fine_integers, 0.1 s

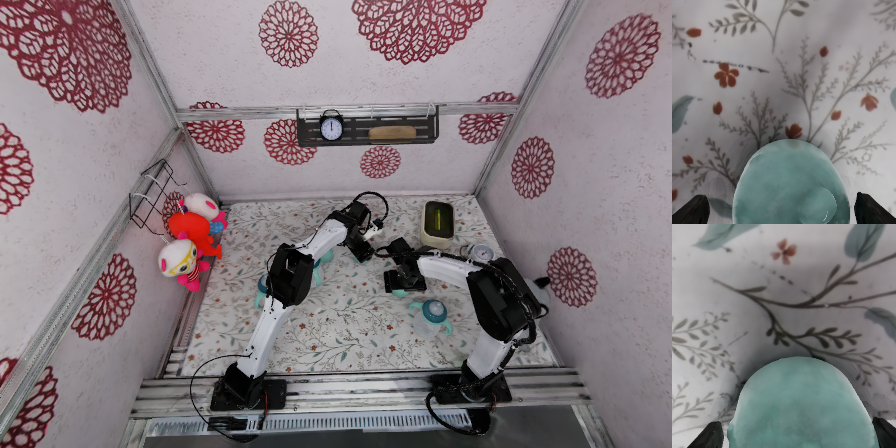R 306 -165 21, 19 -1 -98, 0 -100 1, 82. L 455 -43 38, 21 -35 -91, -86 -51 -1, 84. Camera -138 54 895, 64 0 -76, -3 -100 -2
30630,-16479,2143,31205,38,2962,8192,45528,-4276,3750,25096,-14333,5409,8407

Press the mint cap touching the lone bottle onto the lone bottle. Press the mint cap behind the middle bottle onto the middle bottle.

31048,-16482,2037,31206,147,3103,5606,45537,-4508,2130,25158,-14361,5205,5622
